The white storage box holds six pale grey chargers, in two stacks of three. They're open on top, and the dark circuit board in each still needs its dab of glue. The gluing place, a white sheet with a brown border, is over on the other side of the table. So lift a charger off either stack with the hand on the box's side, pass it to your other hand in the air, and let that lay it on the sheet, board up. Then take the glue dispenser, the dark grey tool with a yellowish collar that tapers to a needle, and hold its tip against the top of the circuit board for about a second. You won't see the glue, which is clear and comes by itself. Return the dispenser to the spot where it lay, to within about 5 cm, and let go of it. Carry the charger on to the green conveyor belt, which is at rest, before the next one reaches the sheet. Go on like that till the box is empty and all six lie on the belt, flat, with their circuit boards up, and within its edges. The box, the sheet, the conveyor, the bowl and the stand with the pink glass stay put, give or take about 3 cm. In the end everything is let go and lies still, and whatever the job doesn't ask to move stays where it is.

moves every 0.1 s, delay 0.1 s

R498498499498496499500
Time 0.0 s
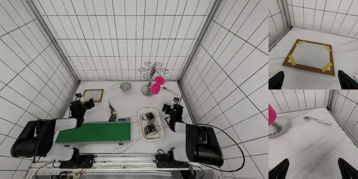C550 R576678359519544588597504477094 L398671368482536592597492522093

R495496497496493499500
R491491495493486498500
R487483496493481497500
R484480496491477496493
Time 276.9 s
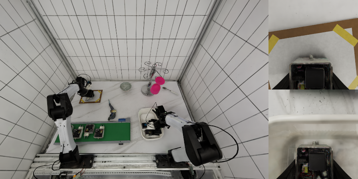C550 R526695311451587493488502599059 L391695395504594533599500489058

R500480500 L505445497503499500490
R499468501 L513446487505499500490
R498457504 L521448478506498501490
R499452503 L526452471507498500490
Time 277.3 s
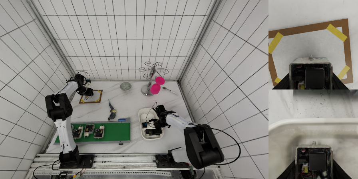C550 R526691311451587492488503599059 L392687392504595530599499488058

R500464499 L520464481506498500490
R500469495 L518474482506497500490
R500470494 L518482479506496500490
R500463497 L523484469505495500490
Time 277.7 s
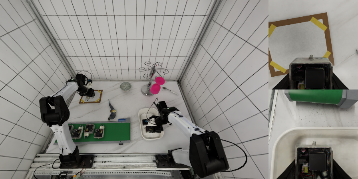C550 R526681312451587493488502599059 L400680383504595530599500488058

R499467500 L518478481508496500490
R499472498 L520473486510496500490
R500477496 L520475485511495500490
R500476497 L523479475509495500490
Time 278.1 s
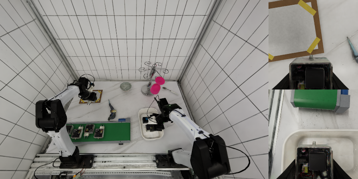C550 R526674312451587492489503599059 L407679373503596528599500489058

R499478500 L518481482508495500490
R499479500 L519481483508495499490
R499481500 L519482481508495499490
R499480500 L522484472507494499490
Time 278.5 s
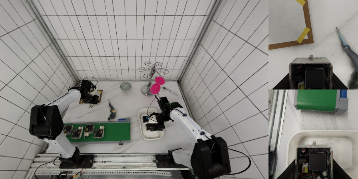C550 R526671312452587491489504599059 L415678364502596529600501490058

R499482501 L518483480507495499490
R499485501 L519483481508495499490
R499488501 L519485479507494499490
R499488501503500501490 L522487470506494499490
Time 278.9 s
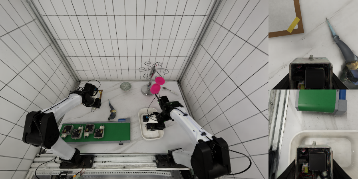C550 R526669311452587491489504599059 L422676355502595530600501491058

R498488502503500501490 L518486478506495499490
R498490502503500501490 L516487478506494499490
R499494501 L517489475505493499490
L519491468505493499490
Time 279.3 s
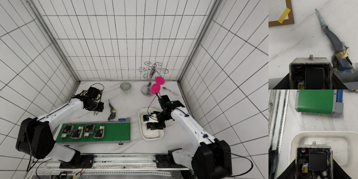C550 R526666312451587493489502599059 L429674347501595532600501492058

L516490475505494499490
L515489476505493499490
L515490474504492499490
L518492467504493499490
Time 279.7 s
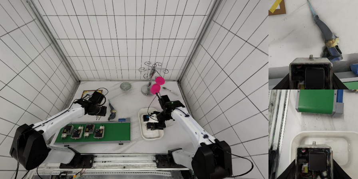C550 R526666312451587493489502599059 L437673338500595533600502493058

L513493474504494499490
L512492475504492499490
L513493474504491499490
L518493468504492499490
